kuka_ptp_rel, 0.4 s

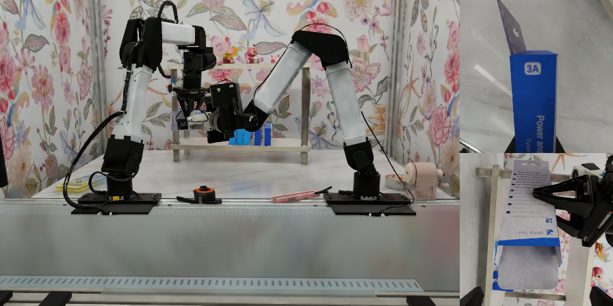R joints 79 106 51 49 64 -88, 231 87 191, 96 26 -5, 3 8 100, 88. L joints -25 109 108 -87 -6 -69, 332 168 187, 8 8 -99, 69 -73 -1, 21. Camera -1071 -17 333, 98 4 -19, 4 -100 -1

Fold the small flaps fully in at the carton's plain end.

R: PTP_REL {A1 -0.05, A2 -0.18, A3 0.03, A4 -4.74, A5 3.02, A6 0.28}
L: PTP_REL {A1 -4.66, A2 0.11, A3 0.05, A4 0.03, A5 -0.01, A6 0.09}
L: GRIP(19.0)
